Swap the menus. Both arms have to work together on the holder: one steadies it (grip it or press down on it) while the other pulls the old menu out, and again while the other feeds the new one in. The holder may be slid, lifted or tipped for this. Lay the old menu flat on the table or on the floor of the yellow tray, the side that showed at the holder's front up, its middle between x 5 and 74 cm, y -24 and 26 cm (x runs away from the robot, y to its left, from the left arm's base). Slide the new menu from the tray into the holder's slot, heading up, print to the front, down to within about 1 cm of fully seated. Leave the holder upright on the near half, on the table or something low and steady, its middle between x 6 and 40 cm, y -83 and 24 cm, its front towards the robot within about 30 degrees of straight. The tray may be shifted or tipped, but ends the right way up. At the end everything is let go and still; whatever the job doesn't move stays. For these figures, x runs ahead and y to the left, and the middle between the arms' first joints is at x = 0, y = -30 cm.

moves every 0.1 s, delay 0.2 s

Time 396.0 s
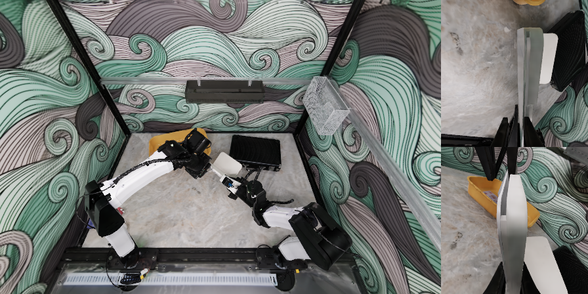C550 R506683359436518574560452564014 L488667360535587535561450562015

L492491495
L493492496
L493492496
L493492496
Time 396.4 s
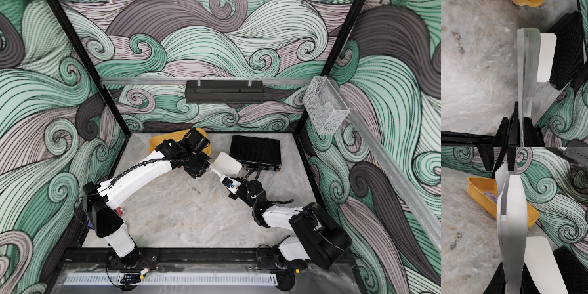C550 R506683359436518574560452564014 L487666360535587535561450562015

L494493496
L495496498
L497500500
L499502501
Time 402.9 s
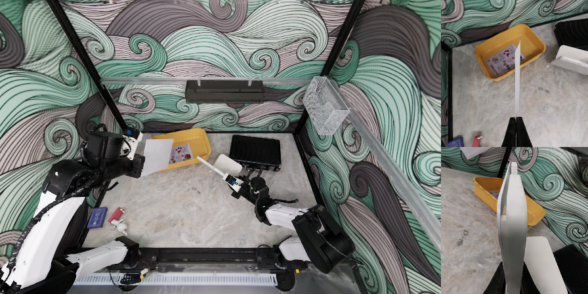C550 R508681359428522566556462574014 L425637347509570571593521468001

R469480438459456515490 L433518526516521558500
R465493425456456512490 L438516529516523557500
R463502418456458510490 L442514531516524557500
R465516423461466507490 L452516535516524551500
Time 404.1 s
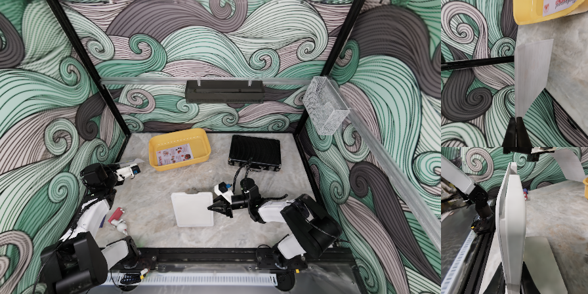C550 R488689327402520494500528596014 L379682374480543588510590458000

R499504490494496499490 L497539510503499502500
R500506489493496498490 L500540497497498501500
R500507489492496498490 L502542489493499499500
R500508489492496498490 L503543484488499498500
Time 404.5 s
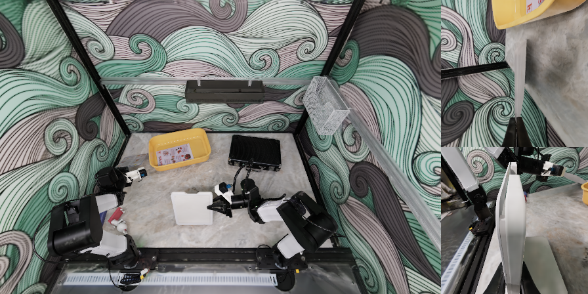C550 R488688327402518494499525597014 L379698379480544587509590457000

R500508489493496498490 L503545482484499497500
R501506491494497498490 L504542482483499497500
R501503495496498499490 L504542481481498496500
R501502498 L503535484483498496500
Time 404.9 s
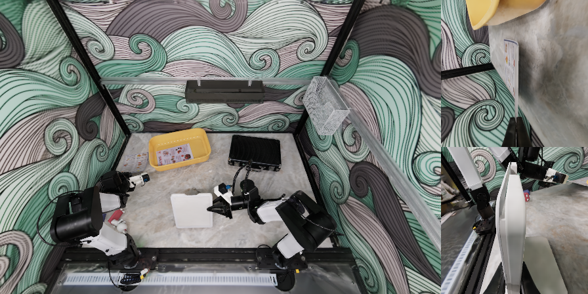C550 R488689325402519491497530595014 L380708376481553582510585448000

R501502499 L503528487486499496500
L502519491490499497500
L501514492493499498500
L501512493494499499500
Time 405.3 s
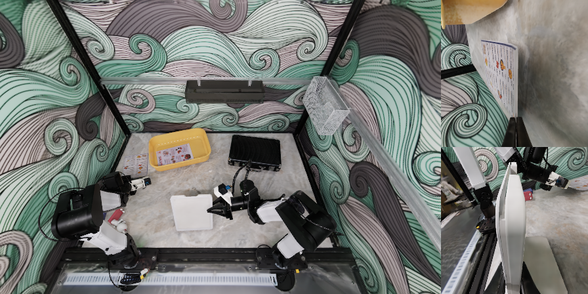C550 R488689324402519489496532595014 L380714374482562576512579439000

L501511493495499499500
L501510494495499499500
L501510494495499499500
L501509495496499499500
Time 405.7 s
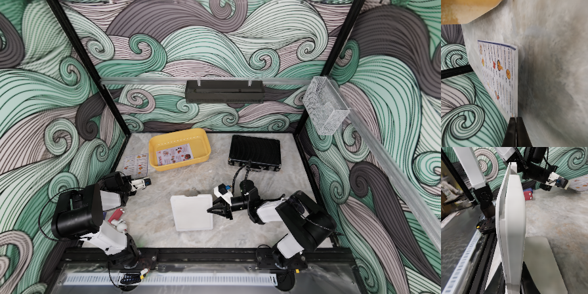C550 R488690324402519489496532595014 L380715373482564575512577438000

L501506497
L501503498
hold
hold
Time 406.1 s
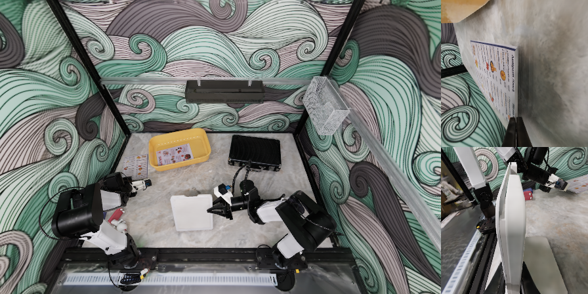C550 R488690324402519489496532595014 L381717372482566573513575435000

hold
hold
L500500500500500499536
L500500500500500499536
L500500500500500499523
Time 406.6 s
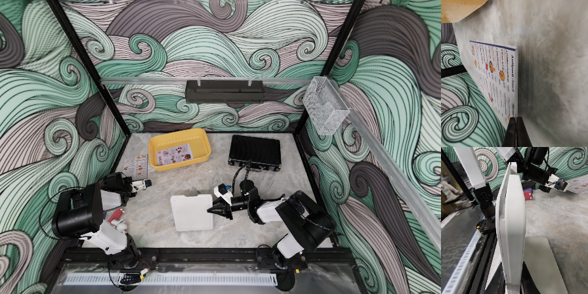C550 R488690324402519489496532595014 L381717372481566572513575435006

hold
hold
hold
L502497497
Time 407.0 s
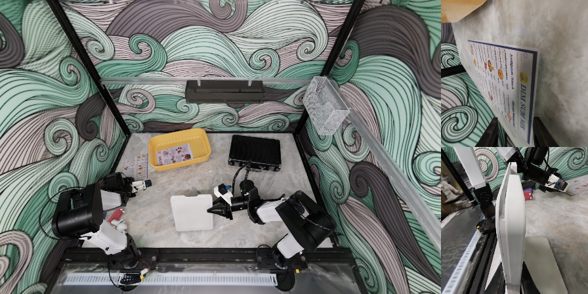C550 R488690324402519489496532595014 L381717371482567572513574435035

L503495494
L504485489
L506475484
L508466487500496495500
L510465490497491490500
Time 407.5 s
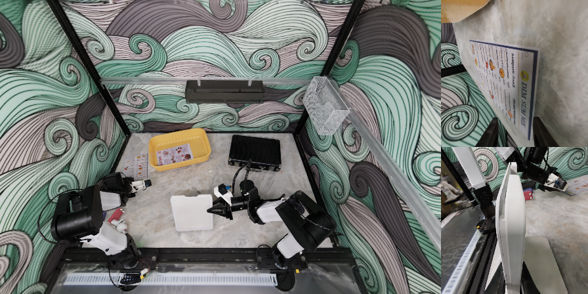C550 R488690324402519489496532595014 L381713370481566573513575436035

L510472504493480481500
L510475517491471474500
L509485525488460466500
L507496526485453460500
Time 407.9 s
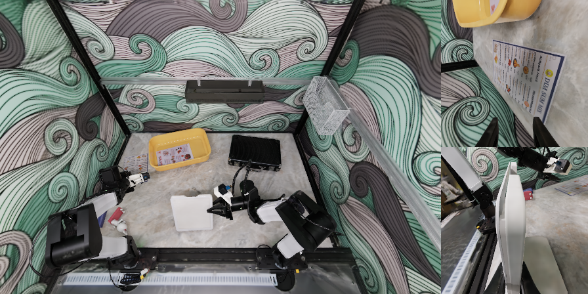C550 R488690324402519489496532595014 L384701372482566572526574438035

L507505524483448457500
L509507522483447456500
L513510521484446456500
L518512522484445456500
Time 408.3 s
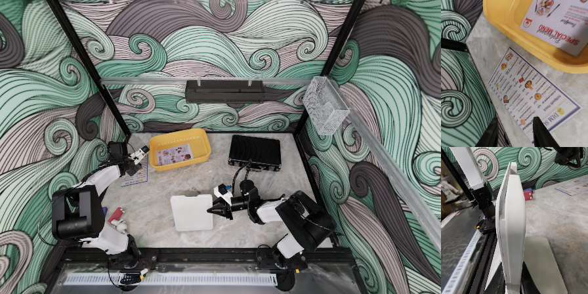C550 R488690324402519489496532595014 L389694389485581557578545457035

L521517518485449458500
L525520516485453460500
L522519507487463468500
L519515504489471475500
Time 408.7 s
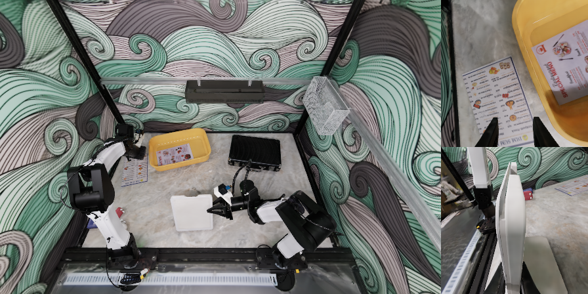C550 R488690324402519489496532595014 L395696401495590542600506500035

L514510497492482484500
L509505496495490491500
L505503496497495496500
L503503497498498498500
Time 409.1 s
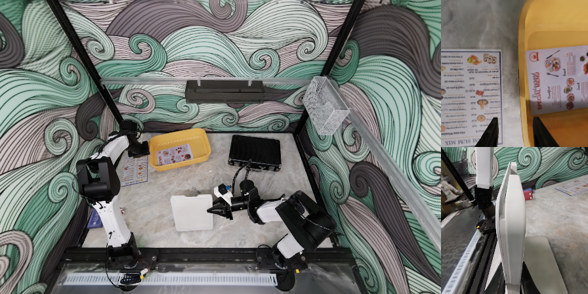C550 R488690324402519489496532595014 L399699403504593536596487524035

L502502498
L502502498
L501502499
L501502499
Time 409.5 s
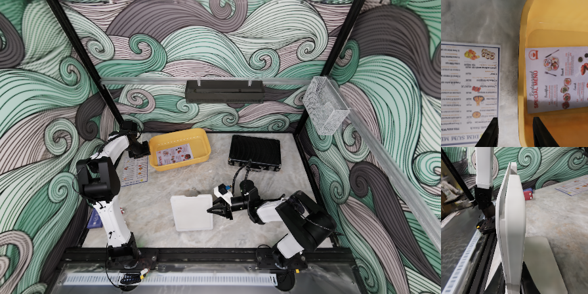C550 R488690324402519489496532595014 L399699402505594535595485526035

hold
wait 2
L502504502
L503506503500501501500
L505512506500502501500
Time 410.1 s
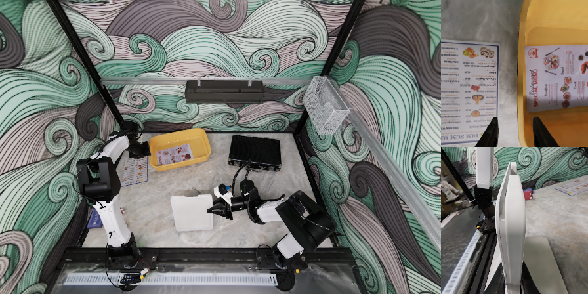C550 R488690324402519489496532595014 L400699402505594534595485526035

L506516509
L504519511
L502520512
L500516510
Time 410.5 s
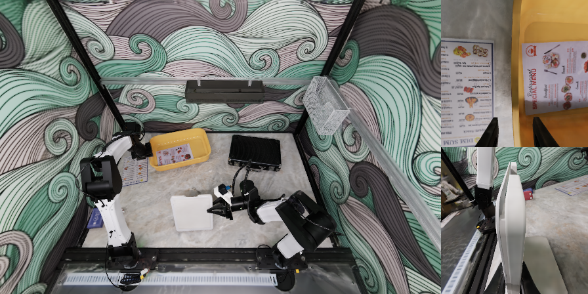C550 R488690324402519489496532595014 L402704403506595532596485524035

L498513508
L498508505
L498505503
L498504501
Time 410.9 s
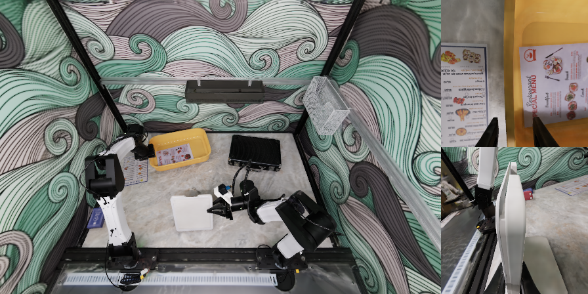C550 R488690324402519489496532595014 L403708406506594533596485524035

L498504500
L499504500
L498505499
L499505499
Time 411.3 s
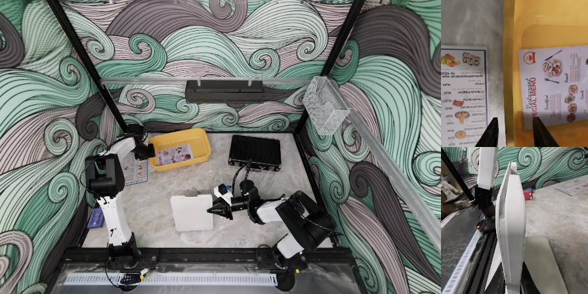C550 R488690324402519489496532595014 L403708406506594534596485524035

L499504498
L499502499
hold
hold
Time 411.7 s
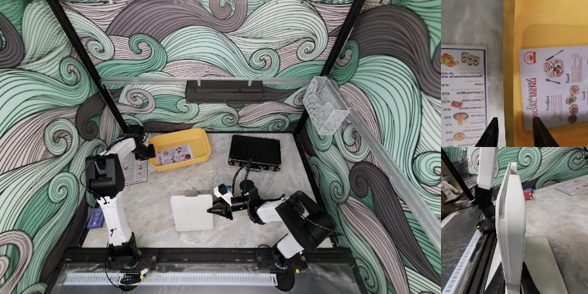C550 R488690324402519489496532595014 L403709406506594534596485524035

hold
hold
R500500500500500499533 L500500500500501500465
R500500500500500499533 L500500500500501500465
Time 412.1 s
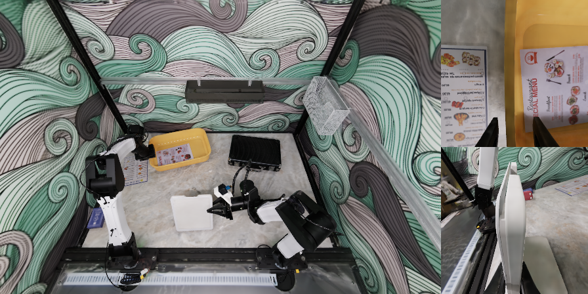C550 R488690324402519489496532595014 L403709406506594534596485524035

R499499501501500500525 L500500500500501500486
R499495502503500502500 L501500500500501499494
R498494503504500502500 L501500500500501499494
R498494502504500502500 L500500500500501499494
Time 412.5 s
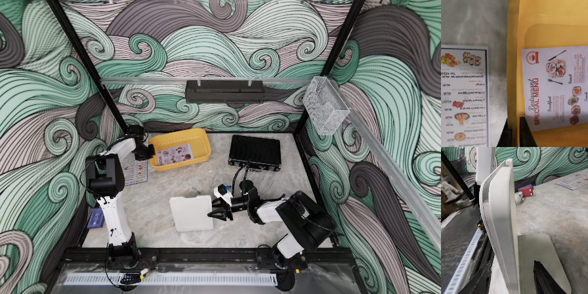C550 R488691323403521489497535594046 L402709406505594534596486524007

R498494502504500502500
R499494502504500502500
R499495502503500502500
R504496502 L503500497500500500494
R509497502 L505500495
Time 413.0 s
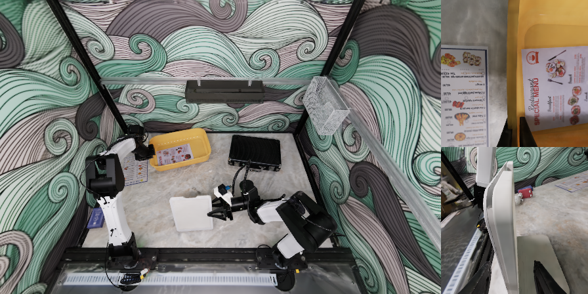C550 R488690324403520489496533594046 L402709406505594534596486524007

R519496502500500500500 L508500489500497500494
R527497501499500498500 L512500482500495500494
R531500498496501494500 L518500473499492500494
R532505494494501490500 L524501467497491499494
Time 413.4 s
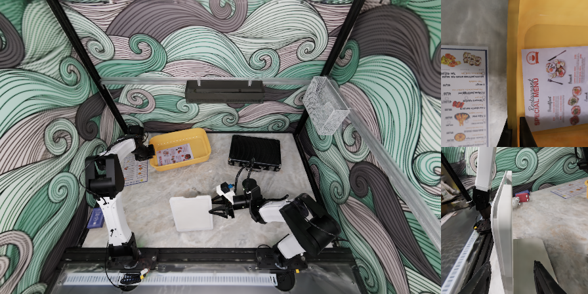C550 R492686327402518494499527596046 L403709405504593536596486525007

R527508492491505485500 L526500463497489499494
R523509494490508480500 L527500459497487499494
R516511501489513476500 L527500455497485499494
R512515511488517473500 L527499453497484499494
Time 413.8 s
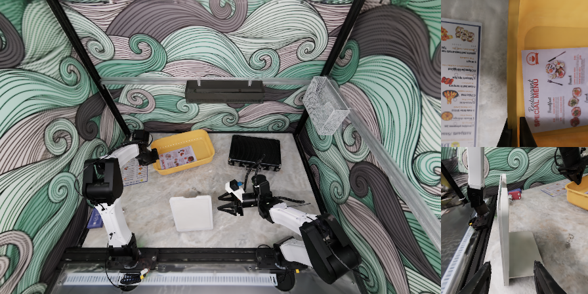C550 R501683328404526501508525597046 L410709397501593537594486532007

R503521525488519472500 L527499453497483499494
R495523536488519472500 L526499452498482499494
R485524551490518474500 L526499452498481499494
R479524562491518476500 L525499451498481499494
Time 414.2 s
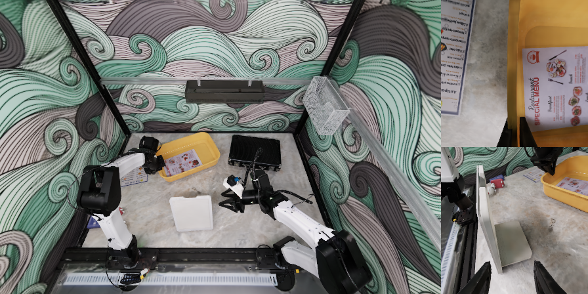C550 R501682333411545512525524594046 L419709386497593536590487541007

R475522567493518478500 L524499452498481498494
R473520567494517479500 L523498452498480499494
R474518565495516481500 L520498455498481499494
R475518563494516481500 L517498459498482499494
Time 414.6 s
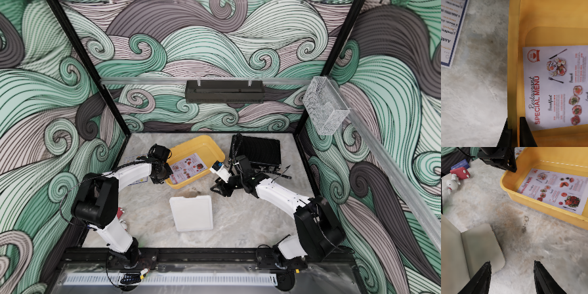C550 R491687356428565524546519587046 L430709372492593536583487553007

R479520557494515482500 L509498467499484499494
R480521552493515482500 L504498474499486499494
R484523544492513482500 L499498482499490499494
R485524540492513483500 L496497487499492499494
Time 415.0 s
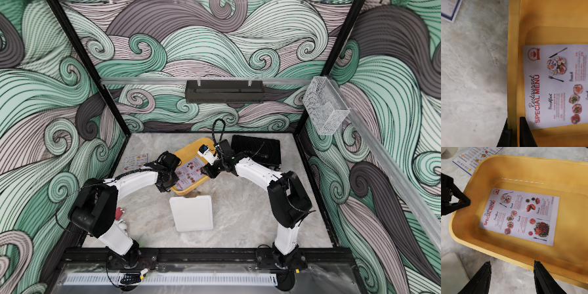C550 R480687378442574533559511580046 L437710363488593535577487562007

R489525533492511484500 L495497489499494500494
R492526528491510485500 L496497490499495500494
R494526521491509486500 L496497490498496500494
R495525518491508487500 L496497491498496500494
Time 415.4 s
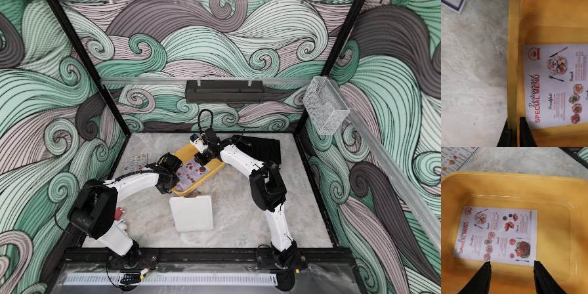C550 R472688393454580538568504573046 L437710362488593534575486565007

R498525510491507488500 L496497493499497500494
R500525506491506489500 L497497495
R503526499491505490500 L499497498
R504526496491504491500 L500498500
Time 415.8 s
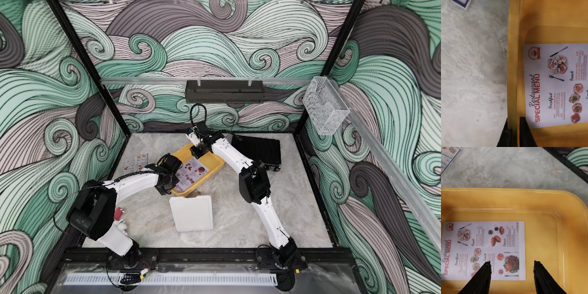C550 R468688401460583540572500570046 L436709361487593533573487567007

R505525492491503492500 L500498502
R505524491492502494500 L500498503
R505523490493502495500 L500498503
R504522491494502496500 L500498503
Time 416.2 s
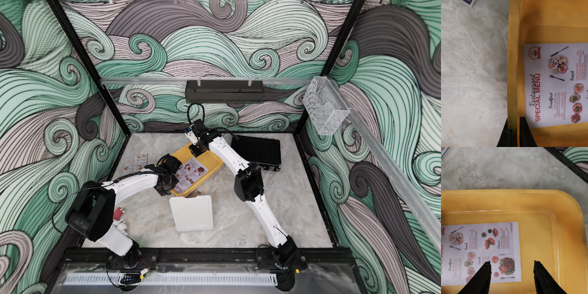C550 R468689403465585540573499568046 L436709360487594532573487568007

R503519492494502496500 L500498503
R501513494496501497500 L500498503
R500509496497501498500 L500498502
R500510497497501498500 L500498502
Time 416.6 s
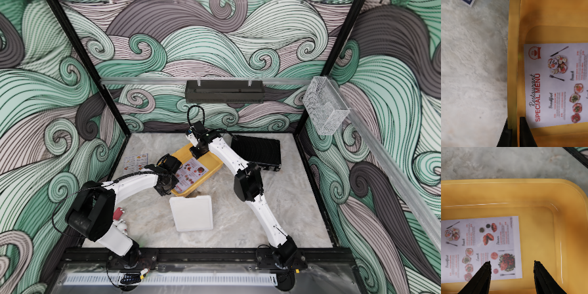C550 R469692402468587537574499567046 L436709360487594532573487568007

R501510498497501498500 L500498502
R501507499 L500498502
R501503499 L500498502
L500498502
